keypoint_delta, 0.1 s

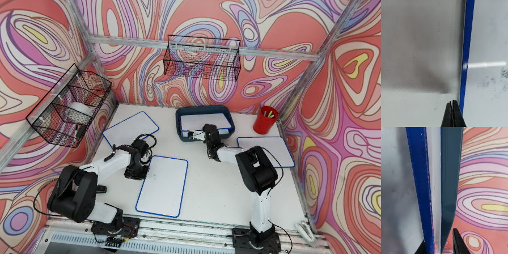R 116 777 626, -6 35 93, -5 -93 35, 24. L -228 851 348, 0 100 0, 99 0 -15, 0. Camera 881, 2 78 63, 100 -3 0

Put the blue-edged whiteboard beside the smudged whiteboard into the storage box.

R500480506506563451501544491 L500500500500500500500500500
